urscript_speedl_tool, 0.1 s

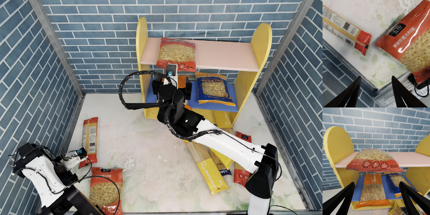R 46 467 531, 17 1 98, 98 -4 -17, 91. L -377 759 280, 9 96 26, 69 12 -71, 65. Camera 882, 0 77 64, 100 1 0

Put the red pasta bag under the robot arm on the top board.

speedl(in_tool([0.000, 0.000, 0.000, 0.00, 0.00, 0.00]), a=5) # right
rq_move(0) # right
speedl(in_tool([-0.020, 0.040, 0.004, -0.06, 0.08, 0.07]), a=5) # left
rq_move(76) # left
